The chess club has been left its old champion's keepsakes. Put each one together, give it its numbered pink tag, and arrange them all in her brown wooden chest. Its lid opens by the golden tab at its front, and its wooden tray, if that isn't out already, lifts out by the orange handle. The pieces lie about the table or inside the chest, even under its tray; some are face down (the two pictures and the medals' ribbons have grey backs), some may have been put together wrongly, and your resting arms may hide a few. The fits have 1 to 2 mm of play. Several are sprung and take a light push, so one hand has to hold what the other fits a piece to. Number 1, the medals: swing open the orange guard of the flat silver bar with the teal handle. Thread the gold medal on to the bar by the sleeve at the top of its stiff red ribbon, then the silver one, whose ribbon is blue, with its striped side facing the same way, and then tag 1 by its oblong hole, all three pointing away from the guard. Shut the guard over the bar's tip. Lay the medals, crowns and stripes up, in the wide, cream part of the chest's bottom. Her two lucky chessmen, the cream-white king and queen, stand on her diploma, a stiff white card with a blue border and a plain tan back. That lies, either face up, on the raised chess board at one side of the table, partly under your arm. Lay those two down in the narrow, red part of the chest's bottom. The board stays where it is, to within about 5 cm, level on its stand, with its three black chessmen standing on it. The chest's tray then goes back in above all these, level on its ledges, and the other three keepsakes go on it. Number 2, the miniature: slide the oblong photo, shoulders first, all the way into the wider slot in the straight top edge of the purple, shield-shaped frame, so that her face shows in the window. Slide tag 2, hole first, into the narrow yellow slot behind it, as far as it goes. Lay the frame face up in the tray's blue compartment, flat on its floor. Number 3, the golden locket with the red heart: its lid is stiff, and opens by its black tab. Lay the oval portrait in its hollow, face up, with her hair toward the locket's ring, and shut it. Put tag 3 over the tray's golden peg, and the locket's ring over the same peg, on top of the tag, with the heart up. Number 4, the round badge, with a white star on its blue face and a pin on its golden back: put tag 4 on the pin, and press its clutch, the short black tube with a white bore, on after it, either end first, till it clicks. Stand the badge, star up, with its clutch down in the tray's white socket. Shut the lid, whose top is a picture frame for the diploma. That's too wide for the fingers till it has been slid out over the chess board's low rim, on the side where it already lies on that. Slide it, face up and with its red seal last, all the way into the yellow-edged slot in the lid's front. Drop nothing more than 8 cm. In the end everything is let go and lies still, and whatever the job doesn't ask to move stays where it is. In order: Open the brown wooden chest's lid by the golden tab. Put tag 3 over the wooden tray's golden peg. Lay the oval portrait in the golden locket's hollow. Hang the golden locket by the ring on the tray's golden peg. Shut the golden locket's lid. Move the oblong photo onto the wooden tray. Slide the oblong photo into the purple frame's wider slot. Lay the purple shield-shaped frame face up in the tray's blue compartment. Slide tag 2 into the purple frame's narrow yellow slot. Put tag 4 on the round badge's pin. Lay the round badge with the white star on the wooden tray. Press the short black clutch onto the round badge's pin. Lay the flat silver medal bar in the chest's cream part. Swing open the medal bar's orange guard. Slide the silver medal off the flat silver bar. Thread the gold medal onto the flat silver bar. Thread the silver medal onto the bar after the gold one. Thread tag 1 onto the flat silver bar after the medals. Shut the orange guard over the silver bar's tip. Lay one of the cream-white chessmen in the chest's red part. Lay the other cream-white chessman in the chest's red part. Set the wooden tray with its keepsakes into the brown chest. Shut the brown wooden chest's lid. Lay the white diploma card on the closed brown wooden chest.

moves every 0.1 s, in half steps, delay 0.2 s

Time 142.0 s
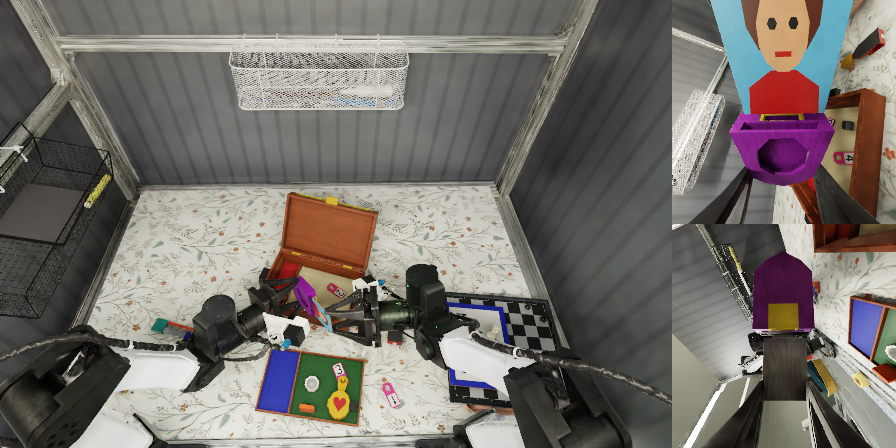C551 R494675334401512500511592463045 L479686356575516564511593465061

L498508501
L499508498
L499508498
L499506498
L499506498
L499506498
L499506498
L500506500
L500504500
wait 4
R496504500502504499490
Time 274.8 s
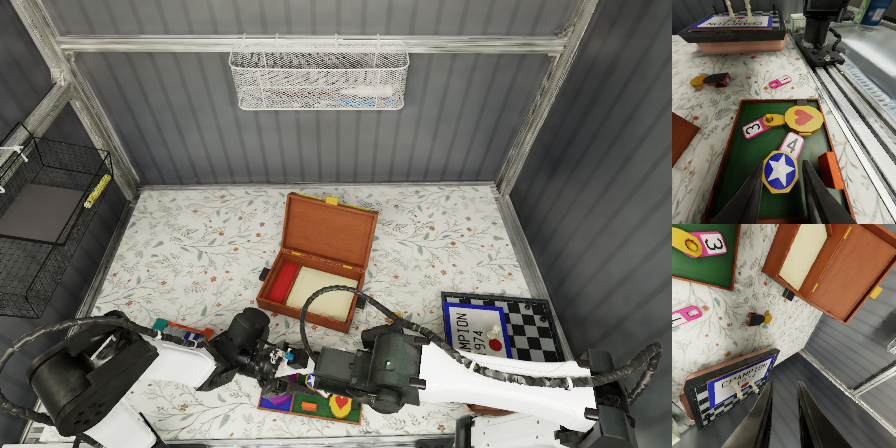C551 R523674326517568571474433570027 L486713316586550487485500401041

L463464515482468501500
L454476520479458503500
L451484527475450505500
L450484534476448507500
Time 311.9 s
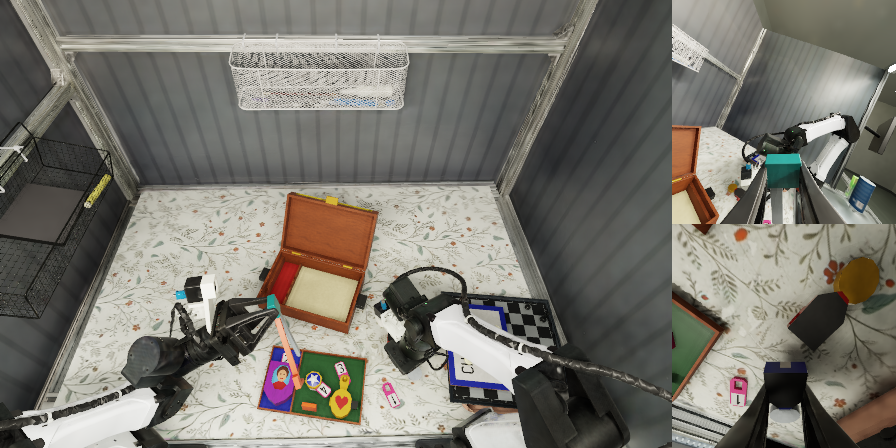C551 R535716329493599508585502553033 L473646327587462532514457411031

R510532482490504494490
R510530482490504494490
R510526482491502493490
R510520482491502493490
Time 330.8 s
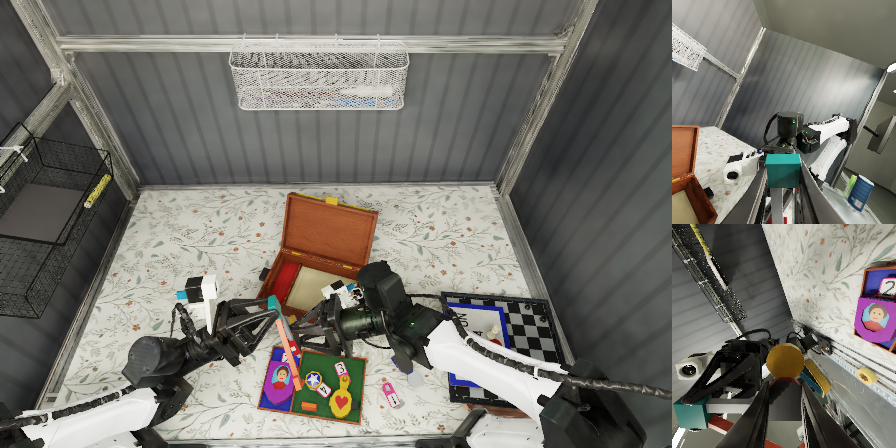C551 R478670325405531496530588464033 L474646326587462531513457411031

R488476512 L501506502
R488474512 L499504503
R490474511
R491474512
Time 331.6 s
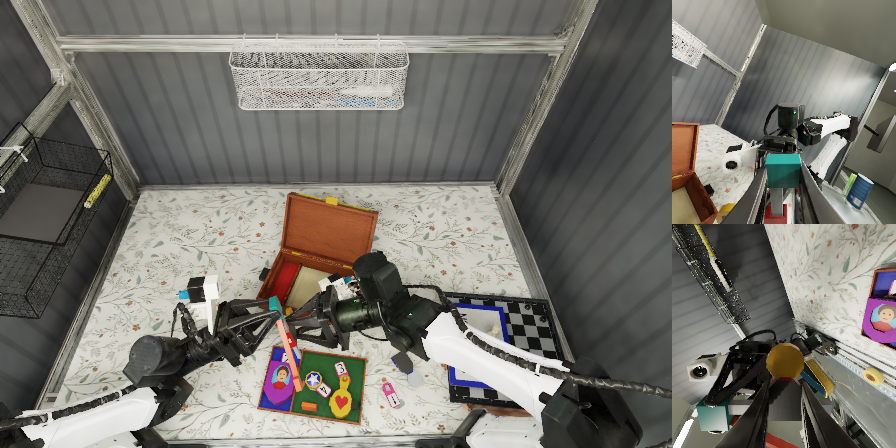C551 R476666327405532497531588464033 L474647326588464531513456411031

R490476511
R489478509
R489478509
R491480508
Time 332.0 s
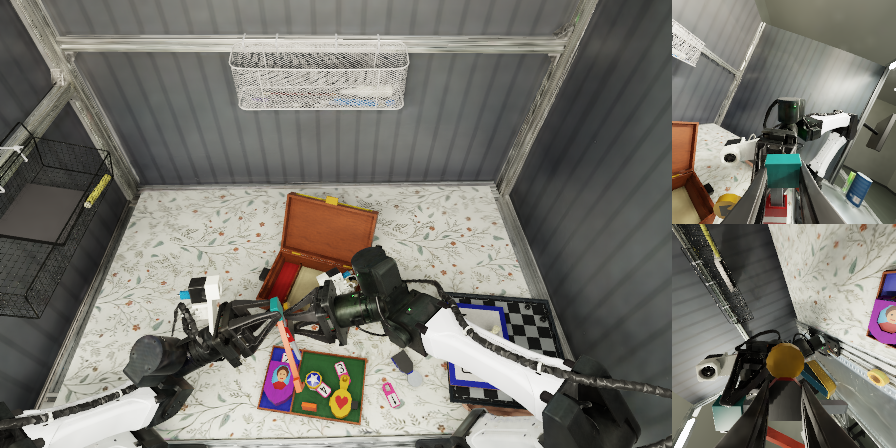C551 R475663328405531498530589465033 L474647326588464530513456411031

R491482508
R490482506
R493490504496496500490 L496492500502498496490
R496500500493496500490 L494488501503496494490
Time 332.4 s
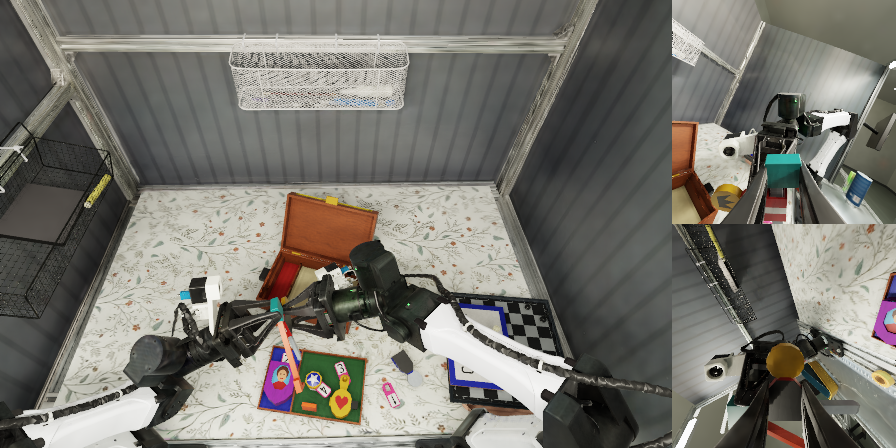C551 R475660329405531498530589465033 L474647326588464530513457411031

R496502498494496501490 L494486501503496494490
R496502498496496500490 L494486501503496494490
R496502498496496500490 L492486502503496494490
R496502498496496500490 L492486502503496494490
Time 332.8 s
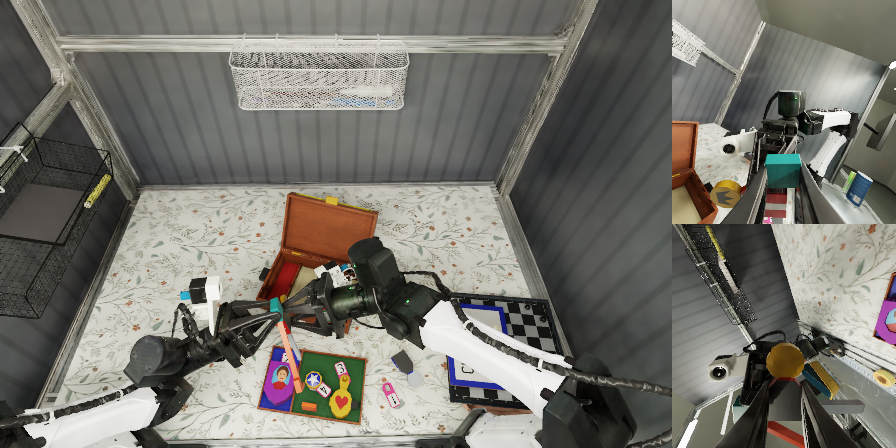C551 R474660329405532498530589465033 L474648326588464530513457411031

R496500498497496502490 L492486502503496494490
R496500498497496502490 L494486501503498494490
R496500498497496502490 L494486501503498494490
L496486500502498496490
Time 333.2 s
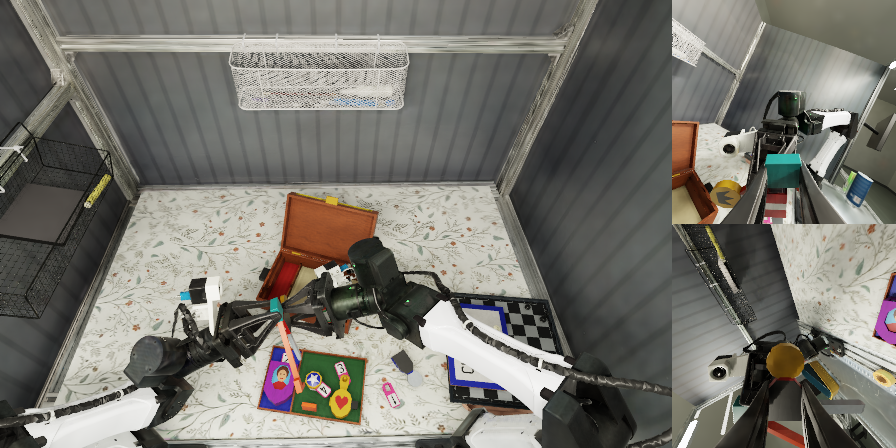C551 R474660329405532498530588464033 L474648326588464531513457411031

L496486500
L496488500
L498494501
hold
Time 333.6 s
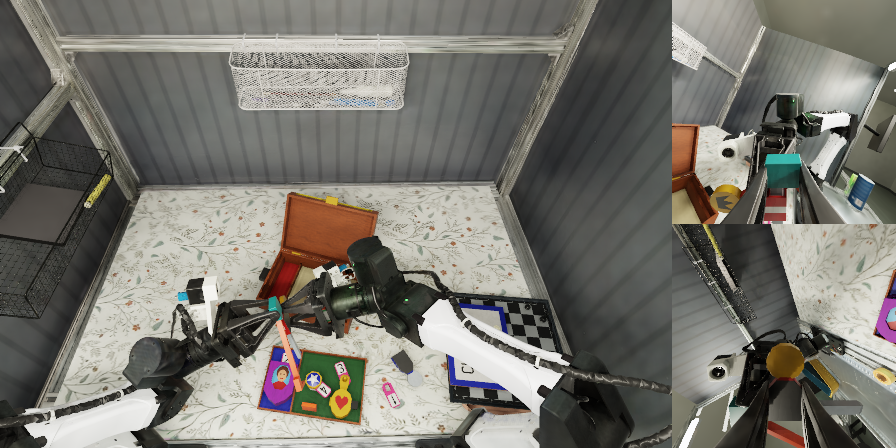C551 R474660329405531496531588464033 L473646326587462531513457410031

hold
hold
hold
hold
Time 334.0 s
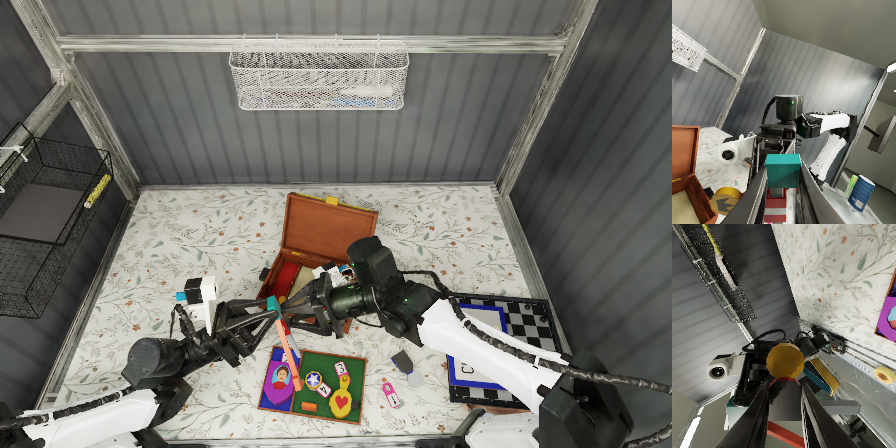C551 R474660329405531496530588464033 L473646326587462531514457411031

hold
hold
R501502502500500500514
R501504502499500498507
R500504500499500498506
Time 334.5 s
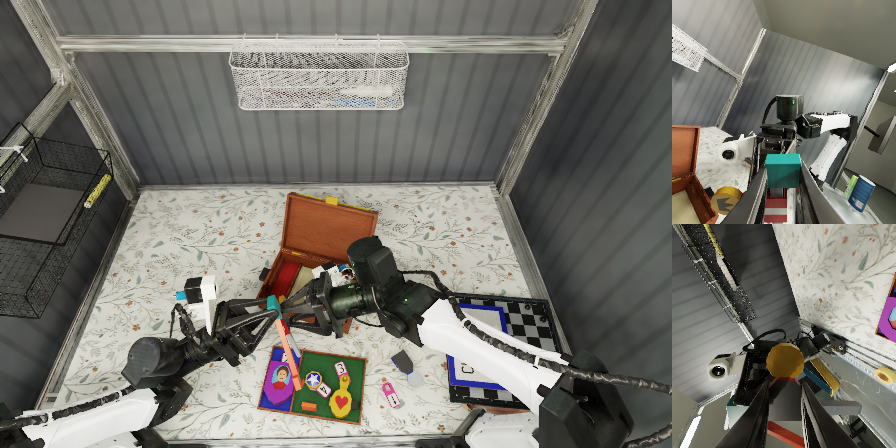C551 R474660329405531496530588464033 L473646326587462531514457411031

R502504499 L501496495
R502504499 L501494495
L501494495
R501504502 L501494495
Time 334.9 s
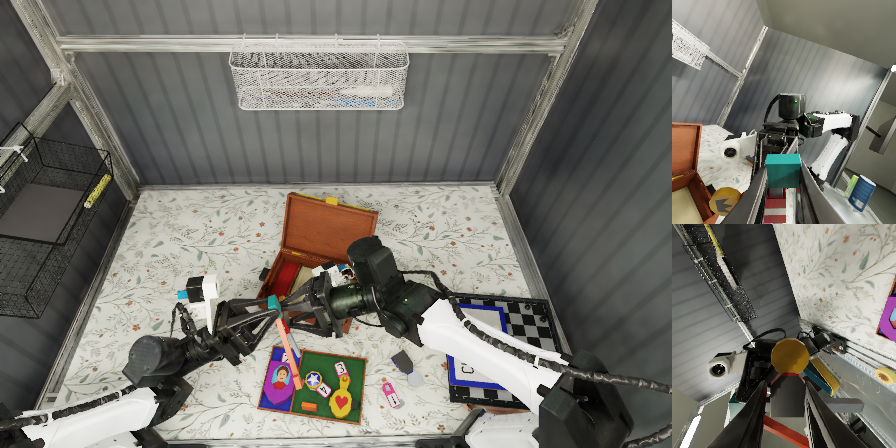C551 R474660329405531495530588464040 L473647327587463532514456411031

R513500502 L500494496
R524498505 L500494496
R542494508 L500494496
R554488505 L500494496
R562500496510490489500 L499494498
R564516486518482480500 L499494498
R565538480521474469500 L499496498
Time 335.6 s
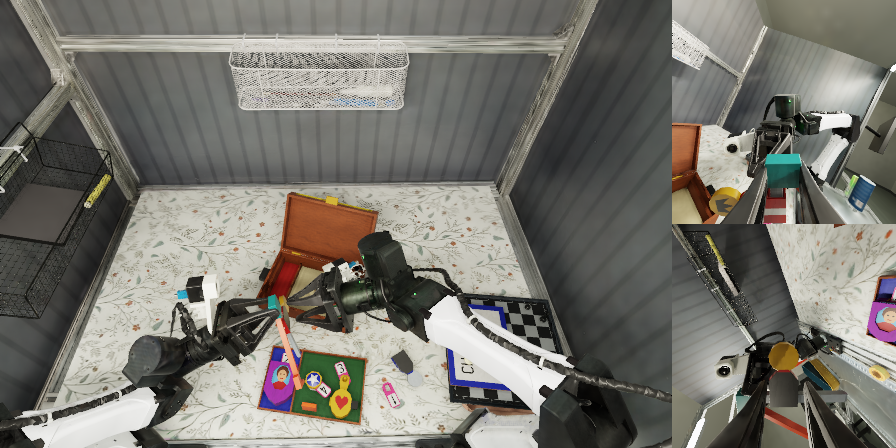C551 R481660332405532497531587462040 L473647327587463532514456411031

R566556475523470463500
R570572473521468457500
R570582470519468454500
R574582472521470453500
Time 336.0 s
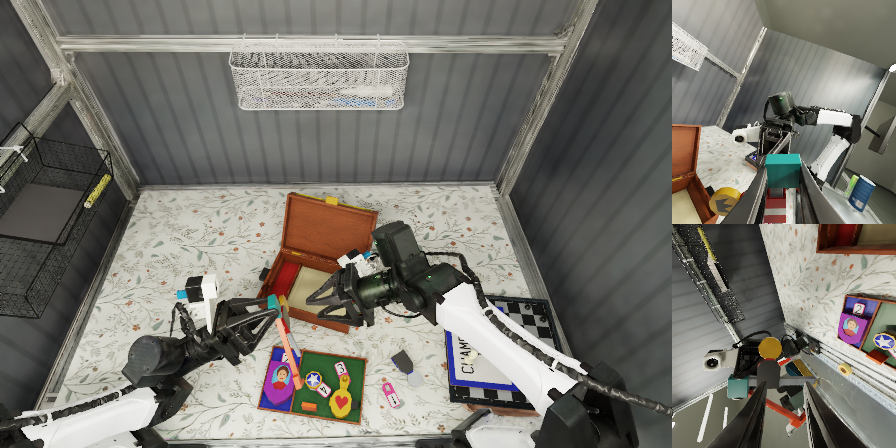C551 R489664333411546493546586477040 L473646327587463532514457411031

R577580473521470453500
R579578476523470452500
R579576476523470452500
R580576478523470452500
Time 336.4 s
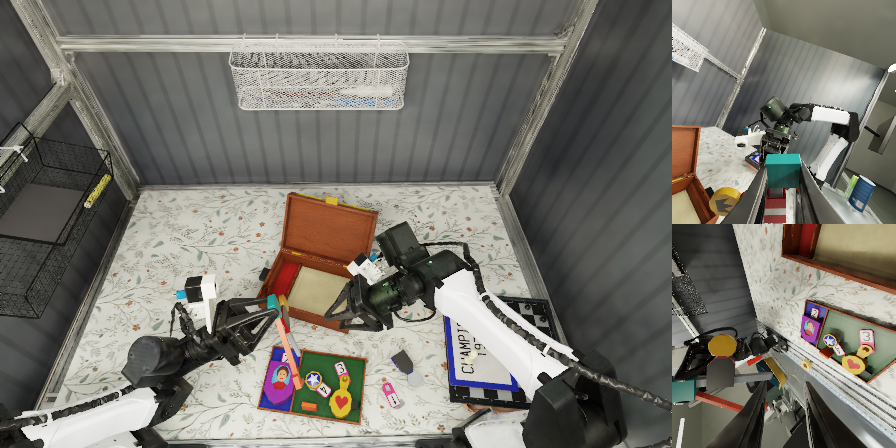C551 R499675331424564489565576494040 L473646327587462532514457411031

R581574480522470450500
R584578481519472449500
R585582478518472448500
R588586476516474449500
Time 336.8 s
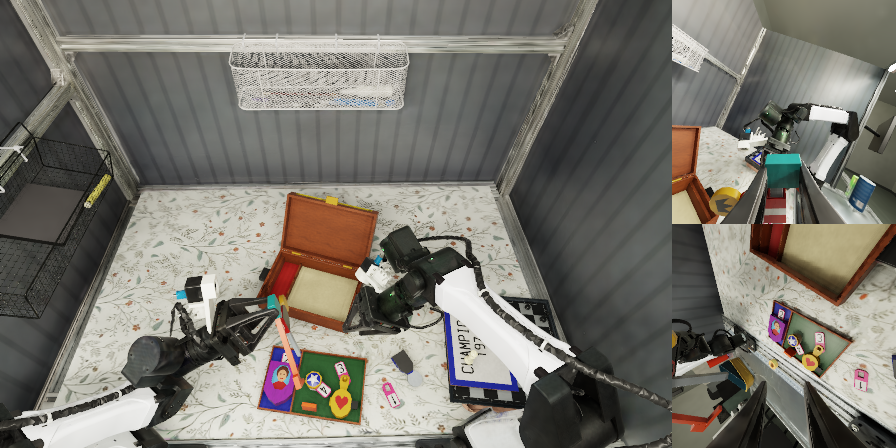C551 R508683331440579491578561514040 L473646327587462532514457411031

R589584473515474447500
R590578475518474448500
R589572478521472448500
R568550481515480463500
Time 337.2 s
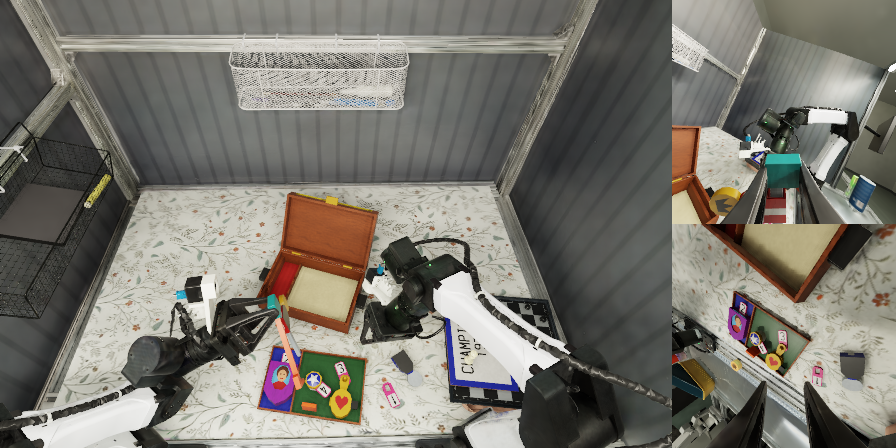C551 R518694330460591494587540528040 L473646327587462532514457411031

R561544485515480466500
R555540486514482469500
R555542484513482467500
R544532481508486474500
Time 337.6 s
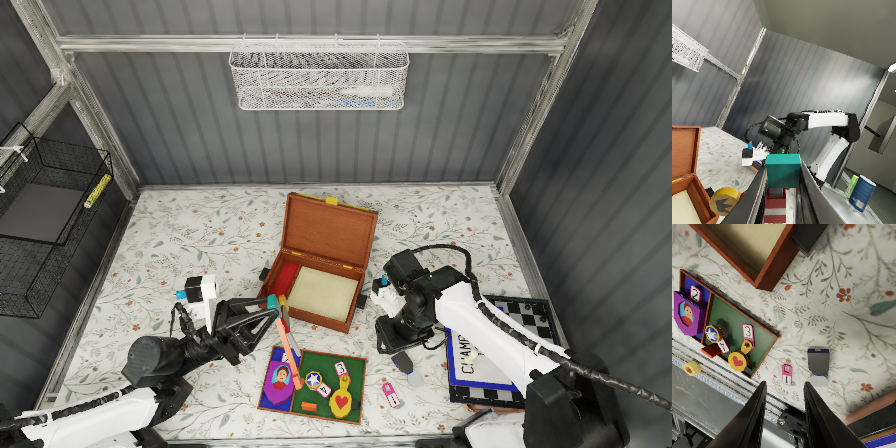C551 R526701330475597500589523539040 L473646327587462532514457411031

R539528484507488477500
R537526485504488479500
R537526480504490479500
R535526481502490480500
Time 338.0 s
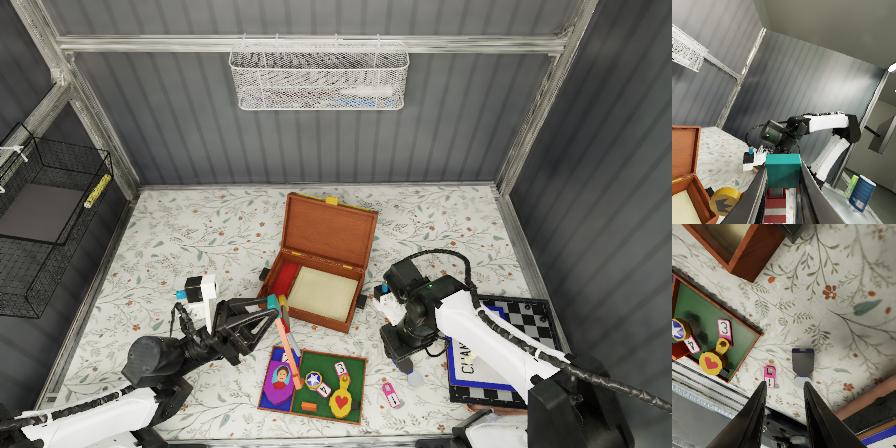C551 R530704329483598504588513545040 L473646327587462532514457411031

R534524480502492480500
R533522481503492482500
R532522479501492483500
R530520480500492484500
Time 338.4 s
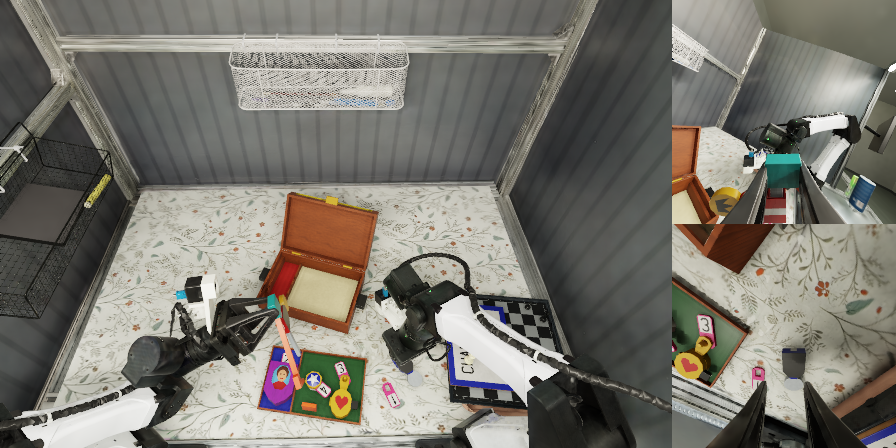C551 R533707329488599507587507548040 L473646327587462532514457411031

R525514480499494487500
R523512480497496488500
R520510479496498489500
R519510477494498490500
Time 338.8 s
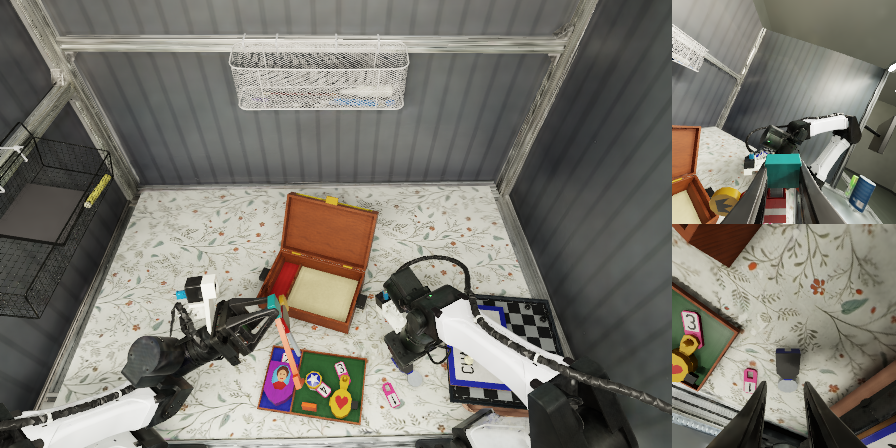C551 R534708330491599509586503550040 L473646327587462532514457411031

R519510477495498491500
R519510477495498491500
R517510478495498491500
R513506483496498493500
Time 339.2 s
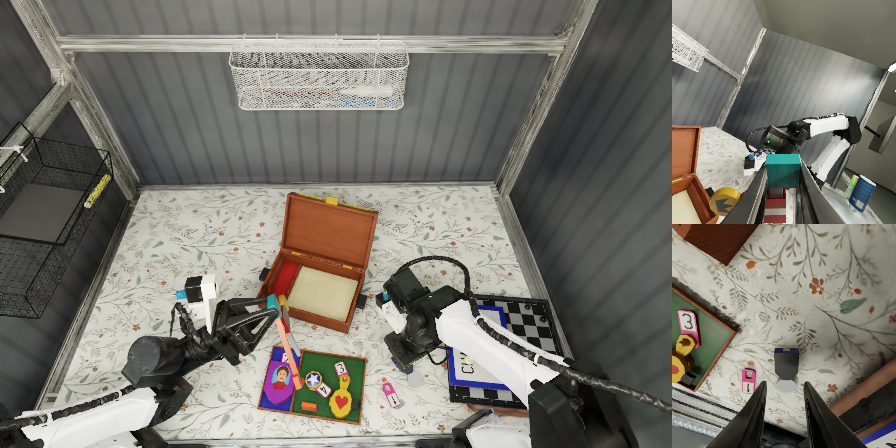C551 R535709329492599509586502551040 L473646327587462532514457411031

R507504489
R505502492
R502500496
hold
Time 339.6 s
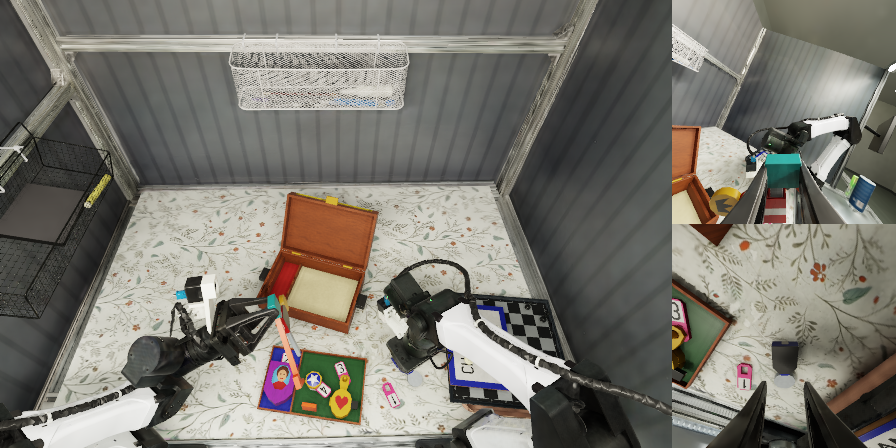C551 R536709327495600508586500551040 L473646327587462532514457411031

hold
hold
hold
R500516500501500502512
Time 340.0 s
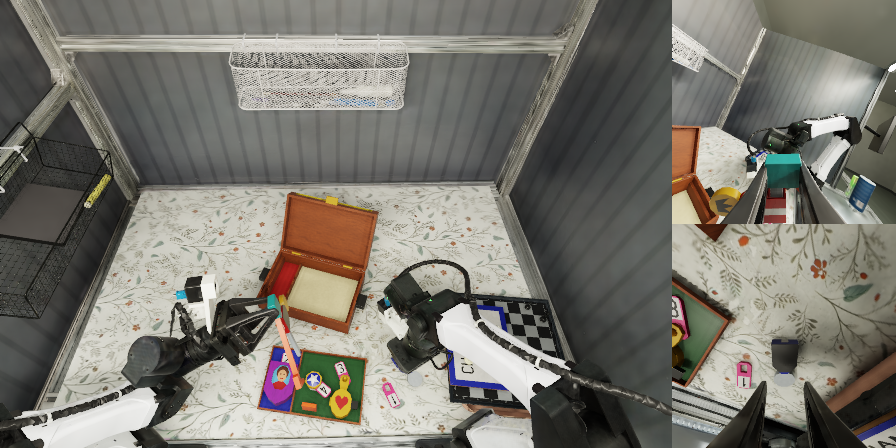C551 R537709327496600508586500551040 L473646327587462532514457411031

R502530499501500502512
R500528500502500503507
R496526509505502504500
R491524517506502506500
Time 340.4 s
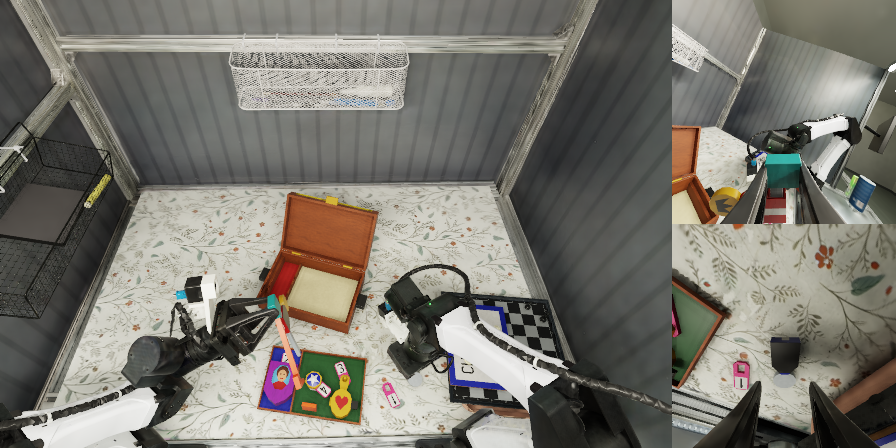C551 R538713324497600506585500552052 L473646327587462532514457411031

R492522514506502506500
R493522511
R493522511
R493520511
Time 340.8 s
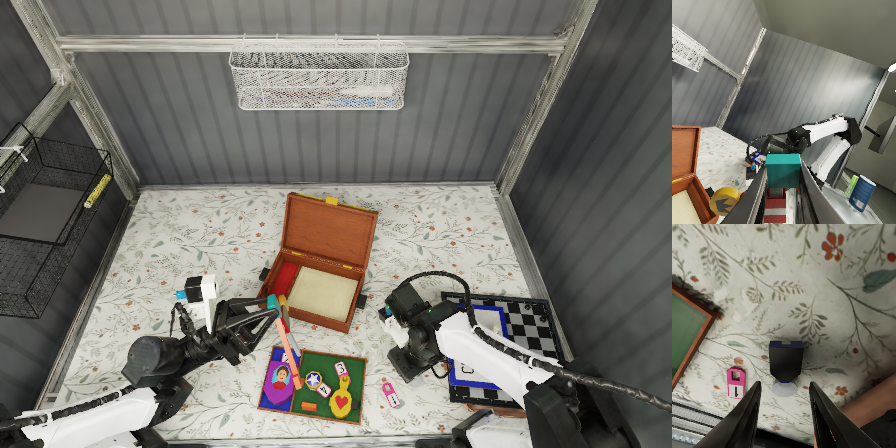C551 R538716325495600508585500552052 L473646327587462532514457411031

R493522511
R493522511
R493522511
R494516510
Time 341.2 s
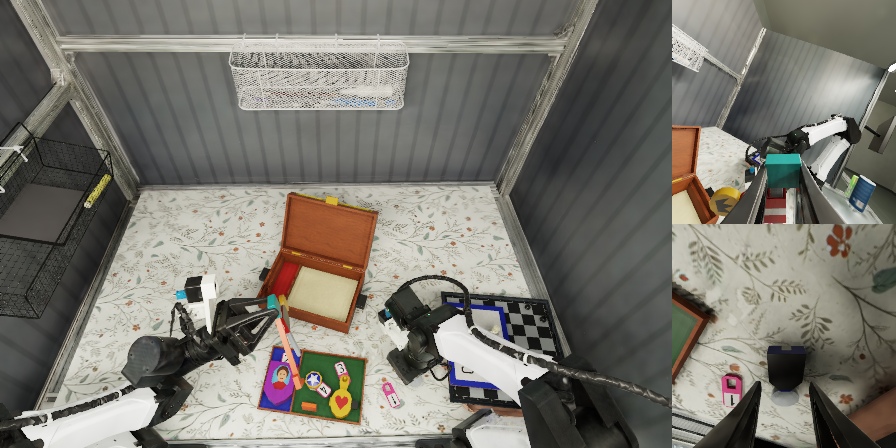C551 R537719325495600508585500552052 L473646327587462532514457411031

R494510510
R494506510
R495504508
R495504508
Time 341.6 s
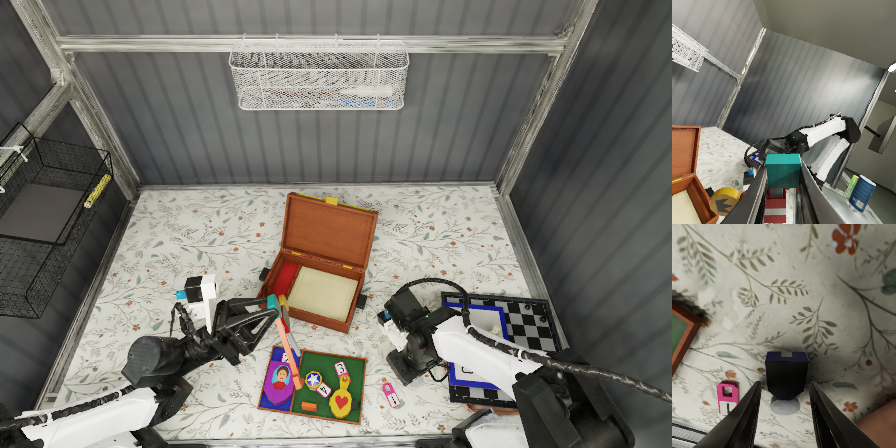C551 R537720325495599509585500552052 L473646327587462532514457411031

R496504505
R498502504
R497500502
hold
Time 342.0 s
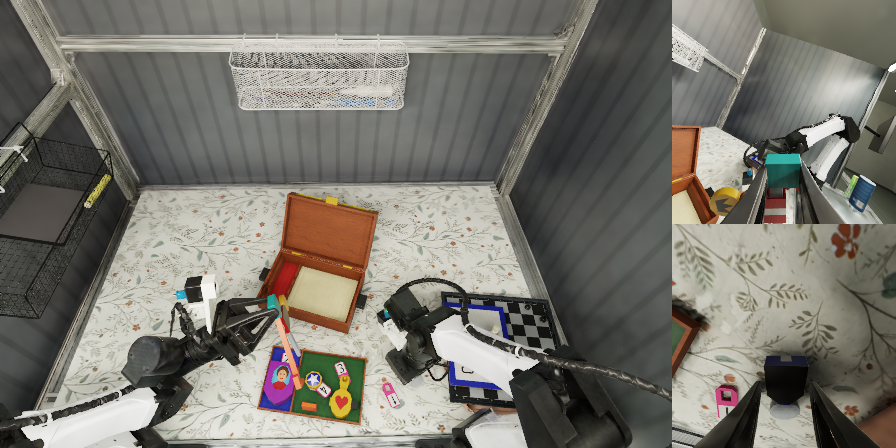C551 R537721326495599509586500552052 L473646327587462532514457411031

hold
R500500500500500500460
R500500500500500500460
R500500500500500500468
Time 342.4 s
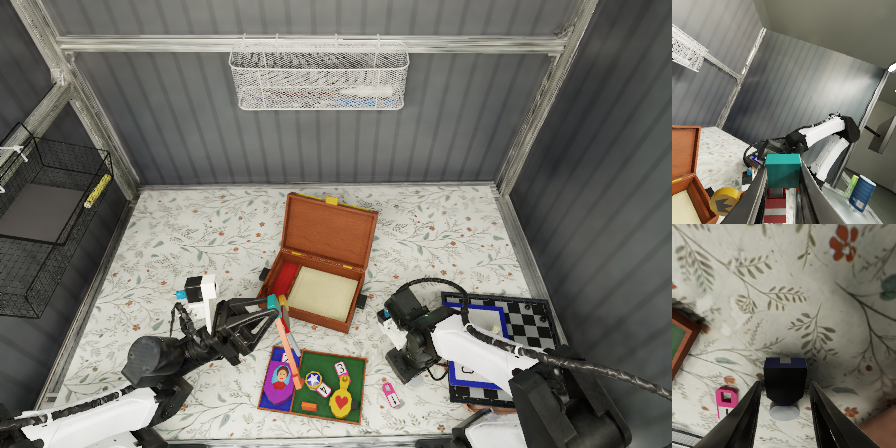C551 R537721326494599509586500551033 L473646327587462532514457411031

R500500500500500500468
R500500500500500500468
hold
hold
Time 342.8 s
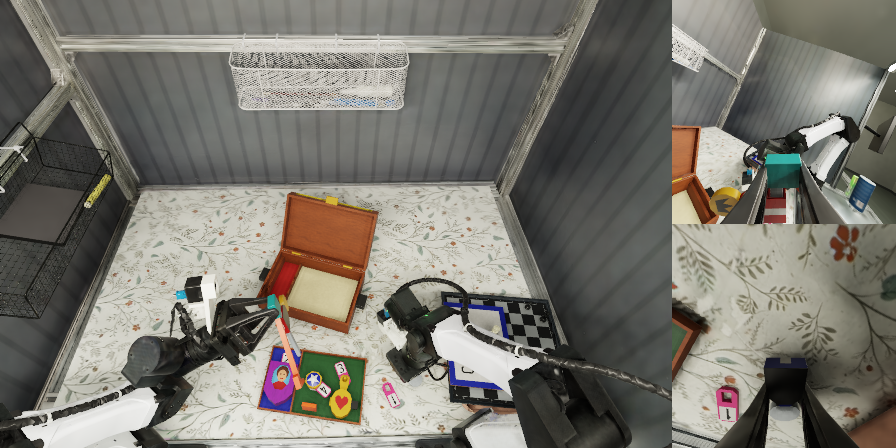C551 R537721326494599509586501551033 L473646327587462532514457411031

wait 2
R500488500 L512484477510508501490
R500474500 L524468453518514503490
R500466500 L532458439524518502490
R494454501505494501490 L536446435530520503490
R489450502509490504490 L539446437531520505490
R487452498511488503490 L538450443527520507490
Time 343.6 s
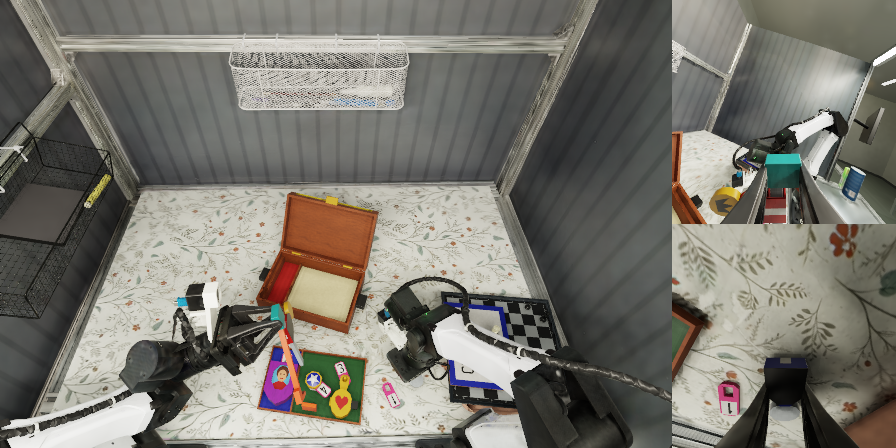C551 R537718326494599508586501551033 L477641318589460520506466406031

R480456493517476506490 L527468463519512505490
R473460493526466508490 L516484484510506506490
R470462492531460509490 L510496497505502504490
R470472488533458508490 L506494499
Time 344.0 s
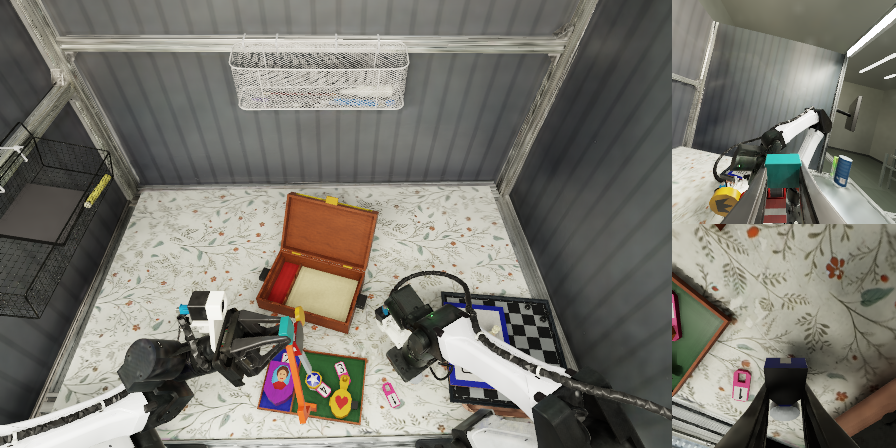C551 R534712326489598516581499559033 L481636311591460508499477403031

R469476491534458506490 L504488500
R467474496536460506490 L504488500
R466472502538460510490 L504488500
R465470504541460511490 L503492501
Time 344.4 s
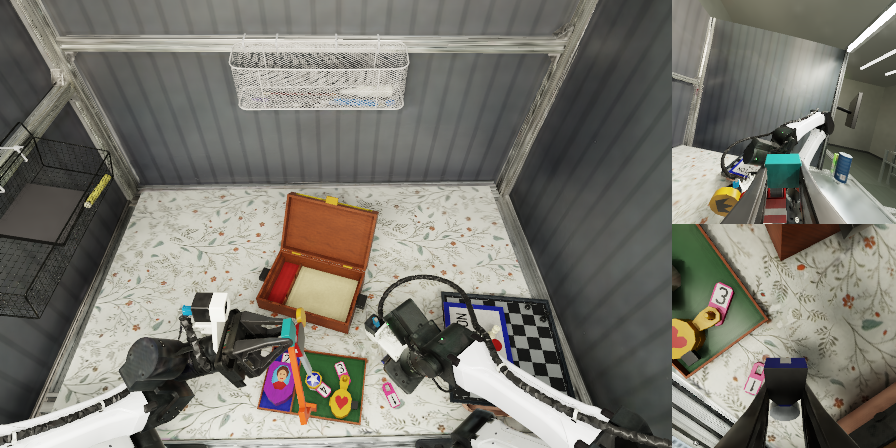C551 R529709322480594526566494575033 L481636311592461507498478402031

R465468504541460511490
R461466505542458512490
R459464506542460512490
R458464504542458512490
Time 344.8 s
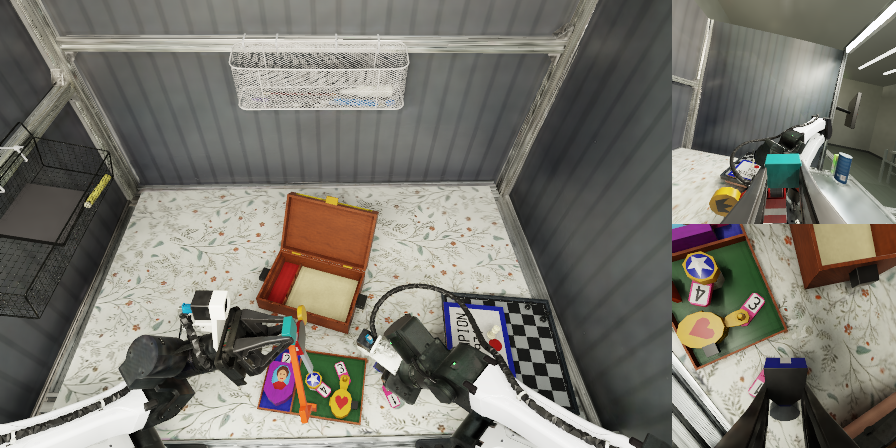C551 R525706320468588536549484585033 L482635311592461507498478402031

R456462505543458514490
R456460505544460516490
R454458501544458516490
R452456501542456517490
